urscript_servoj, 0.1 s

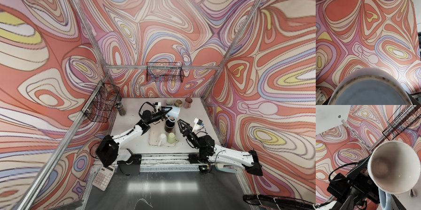R joints 69 37 22 35 29 35, 175 -86 363, 75 59 30, 60 -41 -69, 46. L joints -41 76 47 40 28 -90, 267 -32 361, 34 -92 17, -13 13 98, 78. Camera -121 71 903, 63 -1 -77, -1 -100 1
servoj([1.2001, 0.6455, 0.3884, 0.6137, 0.5023, 0.6129]) # right
rq_move(128) # right
servoj([-0.7139, 1.3283, 0.8236, 0.7064, 0.4932, -1.5786]) # left
rq_move(40) # left

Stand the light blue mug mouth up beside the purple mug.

servoj([1.2010, 0.6455, 0.3933, 0.6088, 0.4972, 0.6160]) # right
servoj([-0.7625, 1.3200, 0.8124, 0.8930, 0.3348, -1.6876]) # left
rq_move(155) # left
